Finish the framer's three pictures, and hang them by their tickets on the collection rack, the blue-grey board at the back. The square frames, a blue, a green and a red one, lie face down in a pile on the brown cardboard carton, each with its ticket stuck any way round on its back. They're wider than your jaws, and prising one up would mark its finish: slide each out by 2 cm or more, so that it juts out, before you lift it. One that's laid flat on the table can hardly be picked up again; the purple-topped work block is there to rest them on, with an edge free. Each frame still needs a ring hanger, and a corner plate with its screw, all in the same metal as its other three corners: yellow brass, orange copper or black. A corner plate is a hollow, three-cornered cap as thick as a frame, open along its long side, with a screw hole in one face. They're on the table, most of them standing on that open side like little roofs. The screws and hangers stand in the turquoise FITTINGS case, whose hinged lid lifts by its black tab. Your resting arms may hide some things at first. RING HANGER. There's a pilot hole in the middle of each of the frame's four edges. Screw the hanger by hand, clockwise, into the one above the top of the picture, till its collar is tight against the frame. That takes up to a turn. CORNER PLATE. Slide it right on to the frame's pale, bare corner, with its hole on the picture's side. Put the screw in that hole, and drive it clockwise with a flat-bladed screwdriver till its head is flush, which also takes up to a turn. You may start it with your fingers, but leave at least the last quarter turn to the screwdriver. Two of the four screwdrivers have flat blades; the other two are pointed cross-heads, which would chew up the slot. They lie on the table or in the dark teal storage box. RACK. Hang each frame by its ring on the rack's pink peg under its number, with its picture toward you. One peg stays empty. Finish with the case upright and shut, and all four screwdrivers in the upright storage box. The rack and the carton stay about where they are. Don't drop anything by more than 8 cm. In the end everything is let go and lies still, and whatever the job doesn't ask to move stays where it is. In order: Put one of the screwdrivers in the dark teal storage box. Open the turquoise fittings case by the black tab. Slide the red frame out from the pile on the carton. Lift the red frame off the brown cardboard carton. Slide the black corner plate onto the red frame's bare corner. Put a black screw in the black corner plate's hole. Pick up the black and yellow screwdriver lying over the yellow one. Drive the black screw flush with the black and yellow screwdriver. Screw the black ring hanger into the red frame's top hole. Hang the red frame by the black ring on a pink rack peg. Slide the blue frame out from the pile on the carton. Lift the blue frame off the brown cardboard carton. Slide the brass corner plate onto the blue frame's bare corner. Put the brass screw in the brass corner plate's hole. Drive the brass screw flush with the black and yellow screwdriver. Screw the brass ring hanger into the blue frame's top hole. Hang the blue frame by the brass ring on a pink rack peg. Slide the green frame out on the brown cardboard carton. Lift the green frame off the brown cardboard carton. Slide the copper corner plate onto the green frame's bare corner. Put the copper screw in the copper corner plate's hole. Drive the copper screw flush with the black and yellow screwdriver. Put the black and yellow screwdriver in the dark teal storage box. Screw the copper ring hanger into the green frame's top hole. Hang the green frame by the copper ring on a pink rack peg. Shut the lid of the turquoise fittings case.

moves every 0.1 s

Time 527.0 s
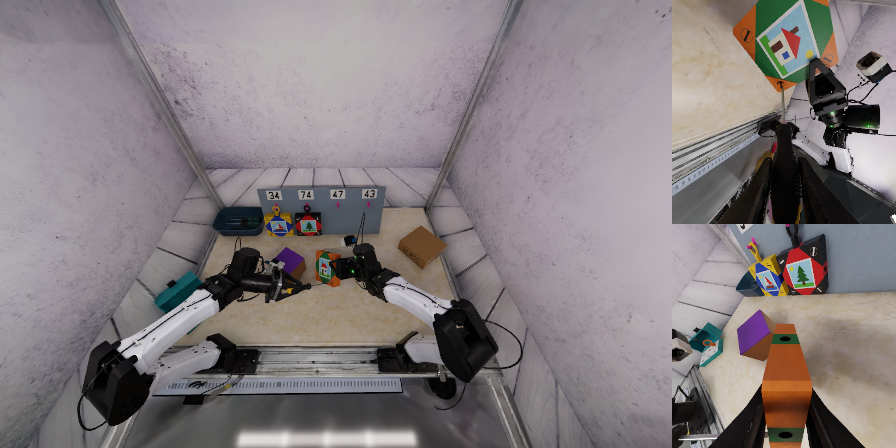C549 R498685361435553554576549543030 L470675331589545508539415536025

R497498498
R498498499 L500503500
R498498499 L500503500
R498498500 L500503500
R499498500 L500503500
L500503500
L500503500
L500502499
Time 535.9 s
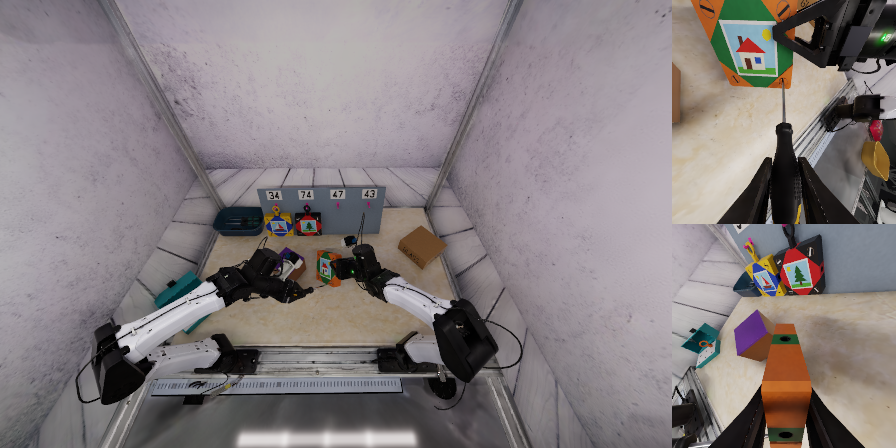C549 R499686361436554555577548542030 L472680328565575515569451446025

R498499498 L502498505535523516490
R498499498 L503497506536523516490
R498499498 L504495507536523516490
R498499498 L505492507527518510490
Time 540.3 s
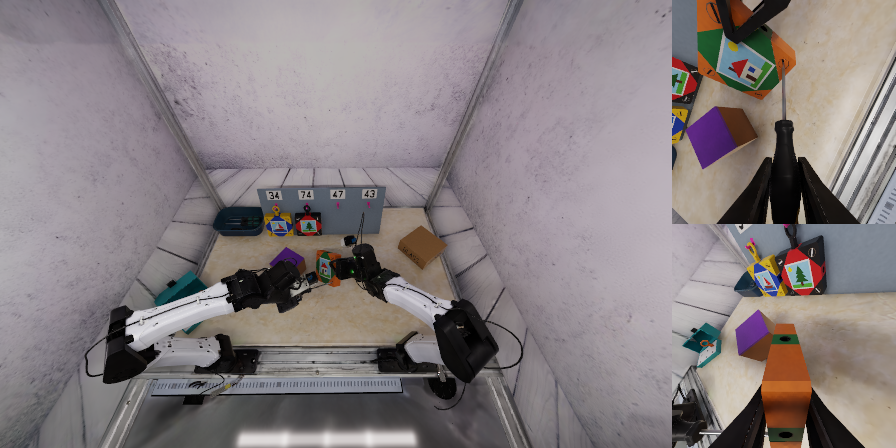C549 R498685361436554555577548543030 L469682331532586539538526411025

R498499499 L501488506517513518490
R498499499 L501488505516513518490
R498499499 L501489504516513517490
R498499499 L501490503517513516490
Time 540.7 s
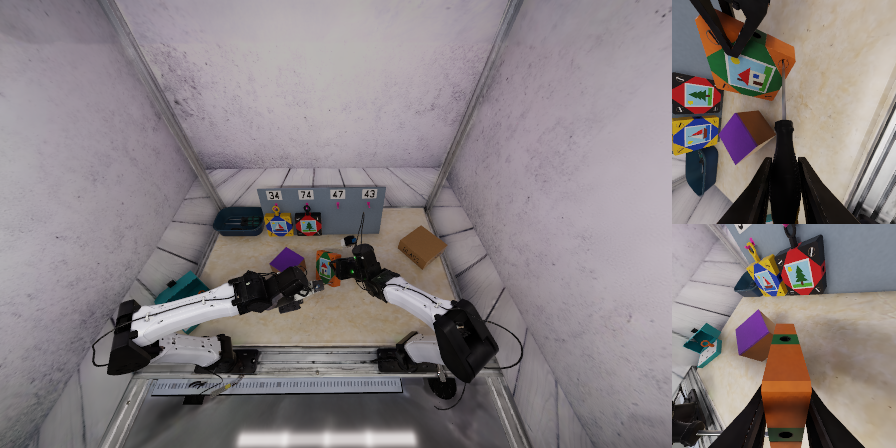C549 R498686361436554555577548542030 L470680332523584550522545414025

R498499499 L500492503518513514490
R498498500 L500493504518513513490
L501495503513510509490
L501496503508506505490
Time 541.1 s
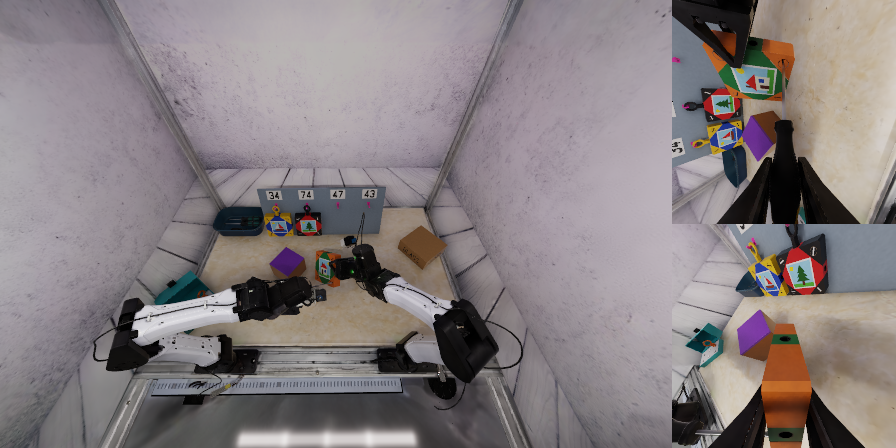C549 R498685361435553555576549543030 L470678332519578560507560420025

L501497502504504502490
L501498502502502501490
L501498501
hold
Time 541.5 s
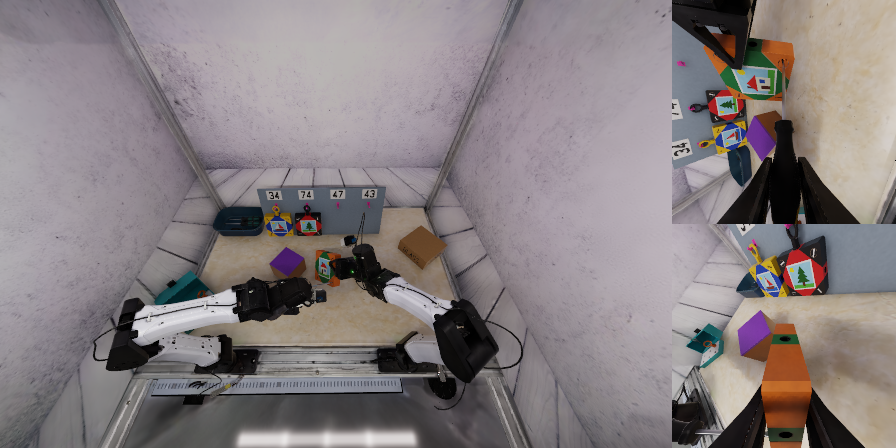C549 R498685361435553555576549543030 L470678332518577561504562421025

hold
hold
L502498500506504503490
L502497501511508506490
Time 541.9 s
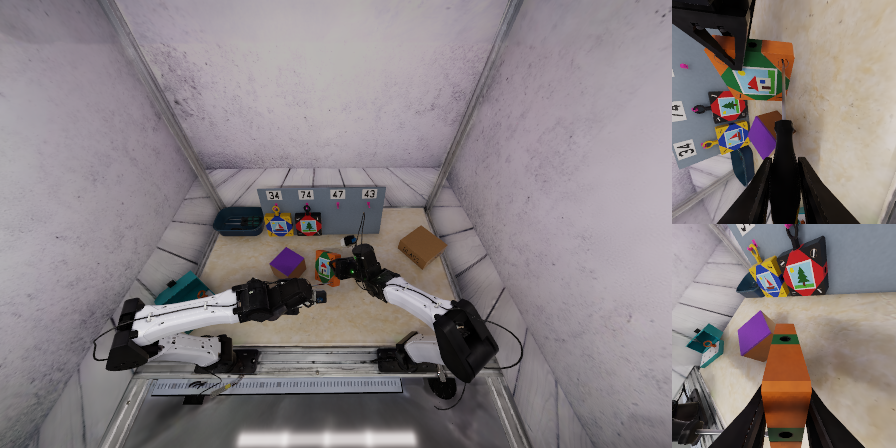C549 R498685361435553555576549543030 L470678332518575563501564423025

L503497501516510509490
L503496502518511510490
L503496501519511511490
L503496501519511511490
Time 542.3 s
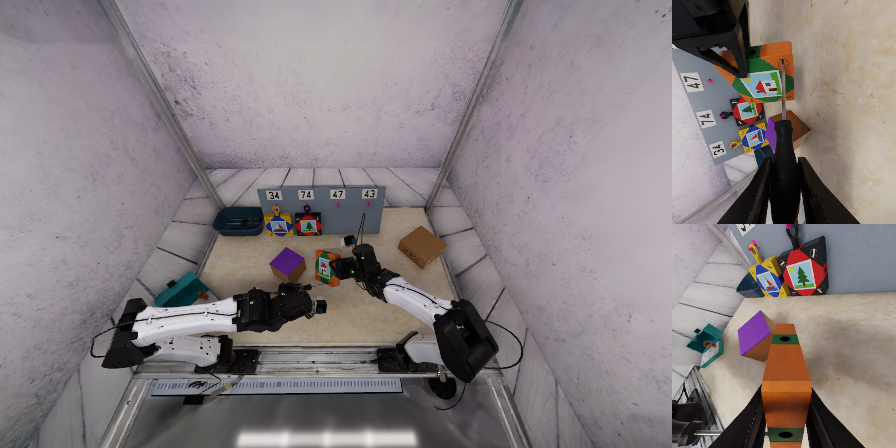C549 R498685361435553555576549543030 L470678332518565574486576437025

L503496501519512511490
L503496502519512512490
L503495502519512512490
L503495502520513513490
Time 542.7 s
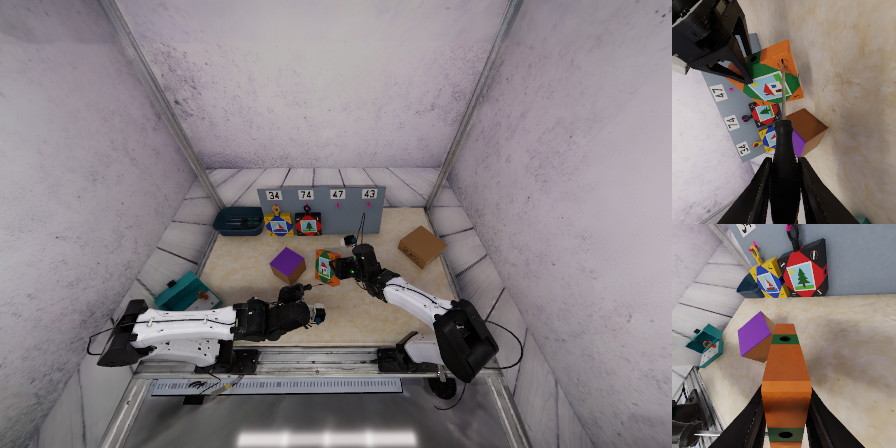C549 R498685361435552556576548544030 L470677332521552583473585454025

L503495501515510511490
R500503498 L504495500509507509490
R500504497 L504496499505505507490
R501506496497499499490 L504498498503505506490
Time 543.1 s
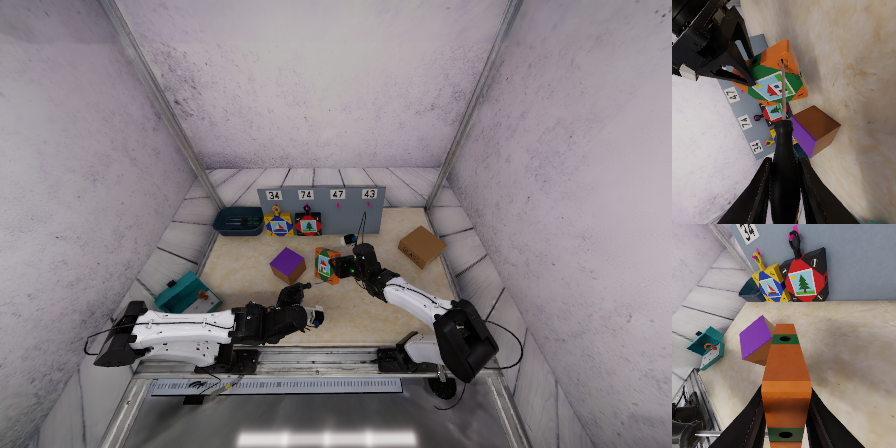C549 R498683362435550557576548544030 L470677333522545587467587463025

R501507495497499499490 L505499498502504505490
R501508495496499499490 L505499498501504504490
R501508495496499498490 L504500497500504504490
R501509494496499498490 L505500497500504504490
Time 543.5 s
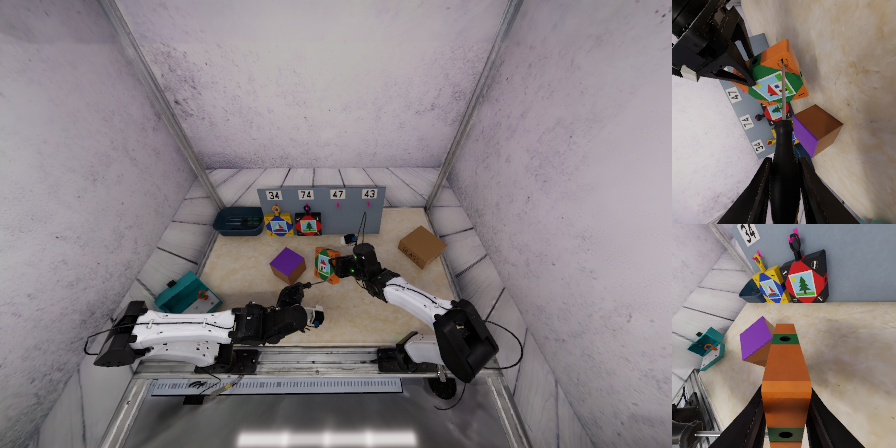C549 R498683362435549557575548545030 L470676333522544587466587465025

R501509494496499498490 L505500497500504504490
R501509494496499498490 L505501497500504504490
R501508495496499498490 L505500497500504503490
R501508494496499498490 L504501497500504503490
R501508495496499498490 L504501497500504503490
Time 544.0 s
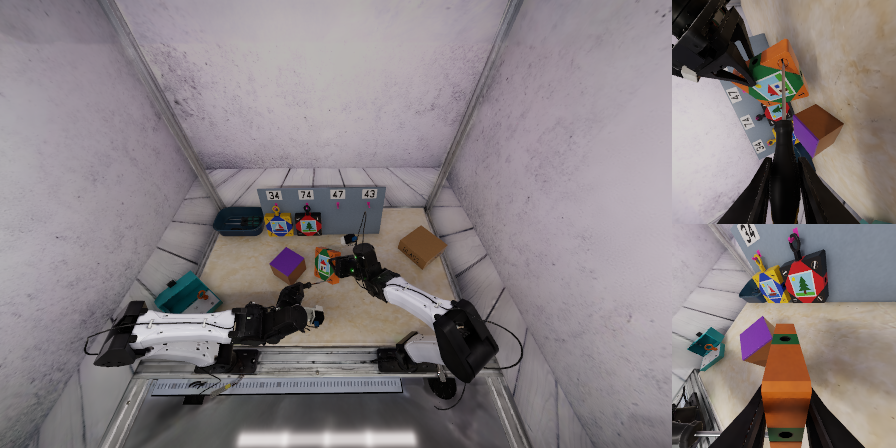C549 R498683362435549557575548545030 L470676333522544587466587465025

R501508494496499498490 L503502496493500500490
R501508494496499498490 L501503495487497497490
R501508495496499498490 L501504494481494493490
R500505496 L500503494477491489490
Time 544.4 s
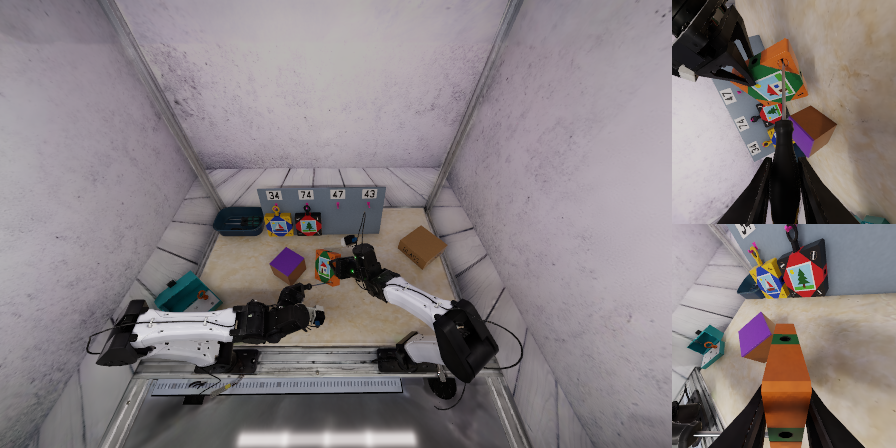C549 R498685361435552555576550543030 L471677332521550584468585457025

R500502499 L496501495480490490490
L493498495484490491490
L488495492489493494490
R502499503 L483493491493494496490
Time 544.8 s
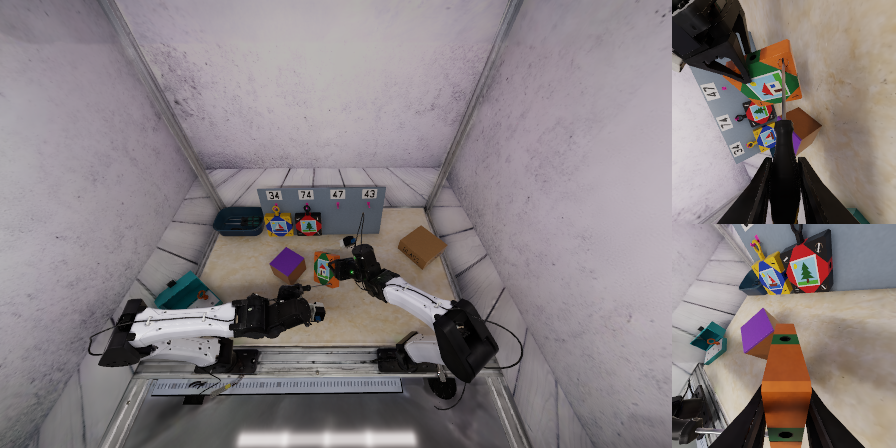C549 R497685359433553552574551544030 L469677331519559578476580445025

R503499505 L483489490495496496490
R505500506502503499490 L483485490497498496490
R508501508503504498490 L485486493498498497490
R511503510502506497490 L489488496499498498490
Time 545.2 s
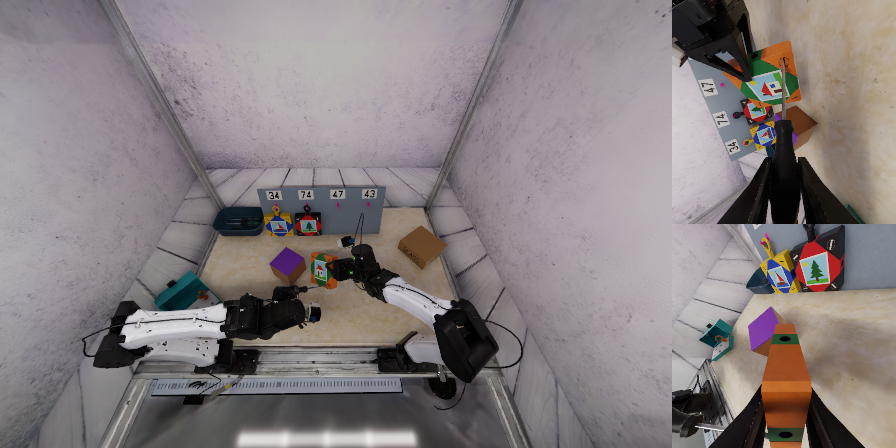C549 R495684358430551550571553547030 L467675330521560577480580443025

R511504510502506496490 L491491497
R510504508502505496490 L492493497
R508504507501504497490 L492493497
R507503505501503498490 L491493498
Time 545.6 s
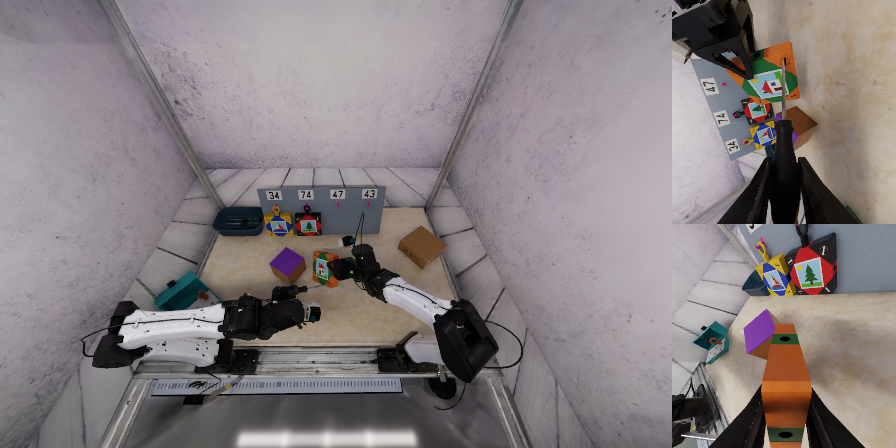C549 R496684360432551553574550545030 L467674329521560577481580443025

R505503503 L491495499
R502503500 L491498499
R500503499 L493500499
R500503498 L496501500
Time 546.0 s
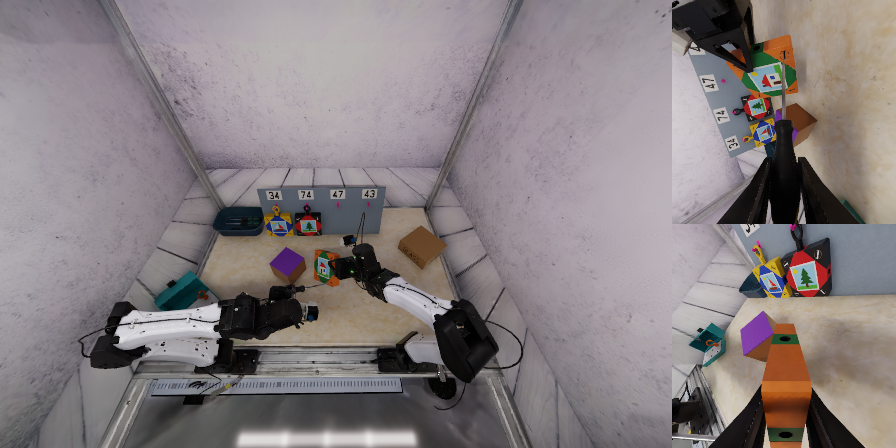C549 R497684361434552554575549545030 L465673329520561577481579442025

R500503498
R500503498
R500503498
R500503498
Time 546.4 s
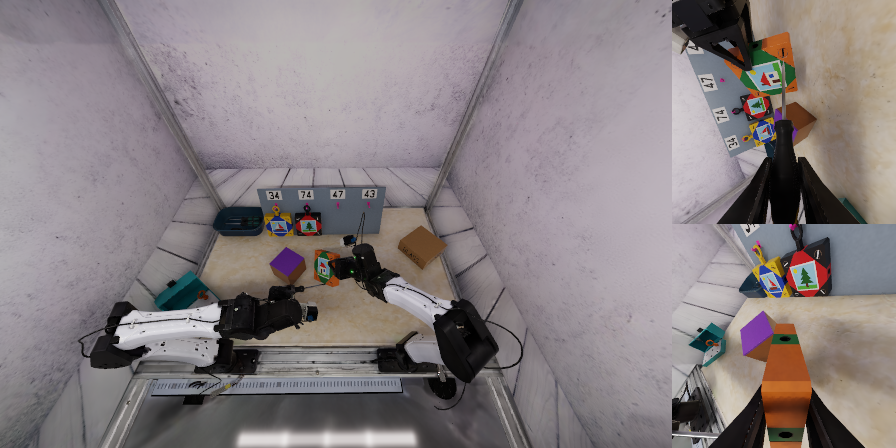C549 R497684361434552554575549545030 L465673329519561577481579442025

R500502498
hold
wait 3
L493495496
L484491491500499501490
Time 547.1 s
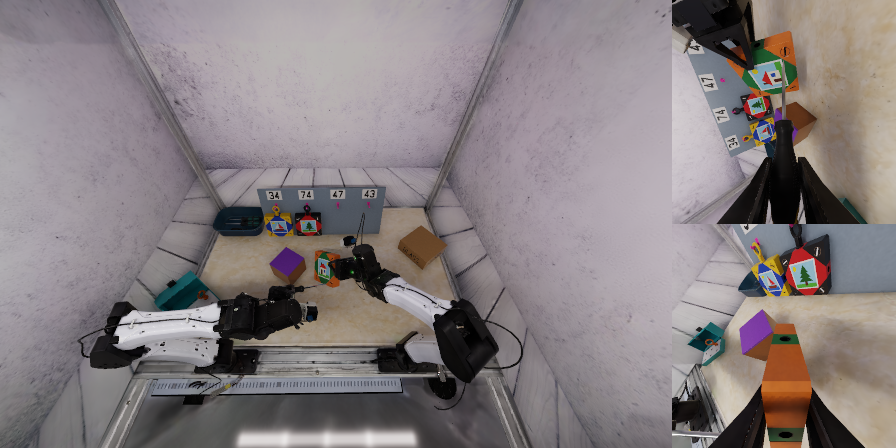C549 R497685360434552554575549544030 L464672328520561577481579442025

L480489495499495497490
L480490502498489493490
L482497516497480488490
L484500526497474483490
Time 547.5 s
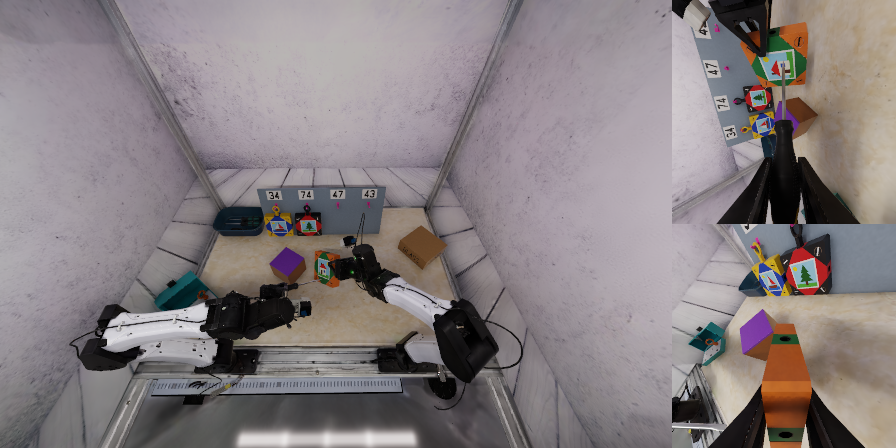C549 R497685360434552554575549544030 L459668330517560578495580440025

L481503538498466479490
L480504545500461475490
L477504550502458472490
L476504551504457470490
